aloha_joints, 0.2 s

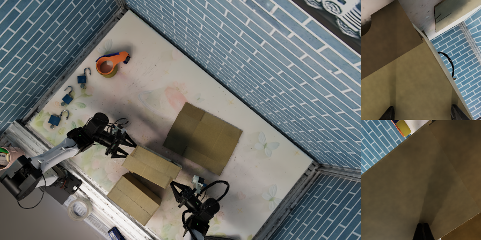R joints 7 99 35 28 -76 90, 294 -109 114, 9 99 -15, -58 -7 -81, 0. L joints -7 89 37 5 63 -105, 293 114 117, 18 -93 -33, 87 -1 50, 59. Camera 445 -27 1355, 6 5 -100, 62 -79 0
[-0.127, 1.556, 0.646, 0.095, 1.105, -1.825, 0.64, 0.116, 1.726, 0.604, 0.497, -1.324, 1.566, 0.00]

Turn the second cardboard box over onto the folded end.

[-0.103, 1.530, 0.624, 0.069, 1.111, -1.794, 0.65, 0.073, 1.775, 0.669, 0.388, -1.354, 1.488, 0.00]
